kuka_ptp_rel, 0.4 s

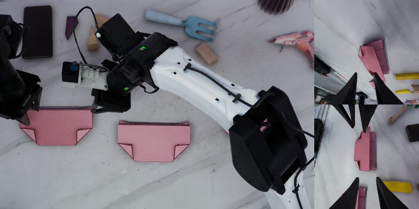R joints 44 128 108 -46 -29 -40, 316 117 100, -10 59 -80, 99 3 -10, 37. L joints -3 103 78 -74 7 -72, 288 263 92, -17 -11 -98, 92 -38 -11, 37. Camera -3 -1 850, 38 -2 -92, -1 -100 2

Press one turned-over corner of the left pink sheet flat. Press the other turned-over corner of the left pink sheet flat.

R: PTP_REL {A1 1.63, A2 5.64, A3 8.31, A4 -3.74, A5 -1.87, A6 -3.96}
R: GRIP(35.6)
L: PTP_REL {A1 0.13, A2 -0.17, A3 0.12, A4 -0.23, A5 0.08, A6 -0.05}
L: GRIP(35.5)
